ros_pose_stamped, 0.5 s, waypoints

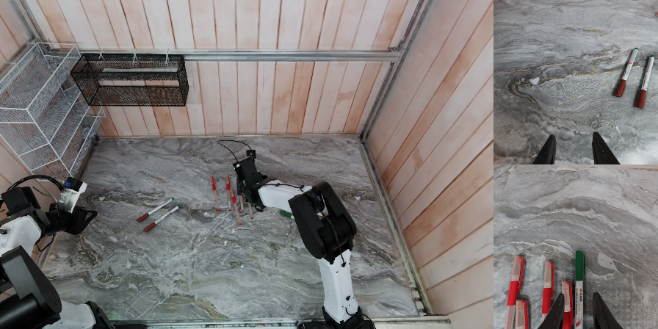R 477 -89 52, 71 1 -70, 2 -100 0, 28. L 319 409 117, 65 -25 -72, -34 -94 2, 35. Camera -129 -61 878, 64 -1 -77, -2 -100 0
right_pose: {position: {x: 0.4766, y: -0.0893, z: 0.0524}, orientation: {x: -0.923, y: -0.012, z: -0.385, w: 0.003}}
right_gripper: {position: 0.0280}
left_pose: {position: {x: 0.3187, y: 0.4092, z: 0.1165}, orientation: {x: 0.915, y: -0.154, z: 0.366, w: 0.072}}
left_gripper: {position: 0.0354}

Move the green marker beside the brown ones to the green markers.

right_pose: {position: {x: 0.5231, y: -0.0906, z: 0.0185}, orientation: {x: -0.928, y: -0.010, z: -0.371, w: -0.004}}
right_gripper: {position: 0.0275}
left_pose: {position: {x: 0.3187, y: 0.4092, z: 0.1168}, orientation: {x: 0.915, y: -0.154, z: 0.366, w: 0.072}}
left_gripper: {position: 0.0356}
